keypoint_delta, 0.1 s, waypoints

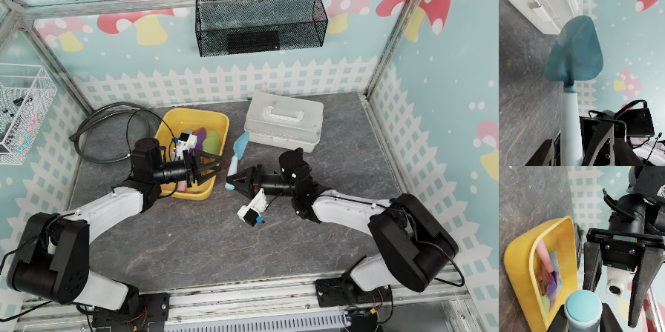R -57 672 355, -96 22 18, -21 -98 7, 24. L -102 652 401, 95 17 27, 18 -98 0, 47. Camera 845, -2 85 52, 100 2 0

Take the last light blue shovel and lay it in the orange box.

R500494499494471504504519499 L499500499502496499500505500
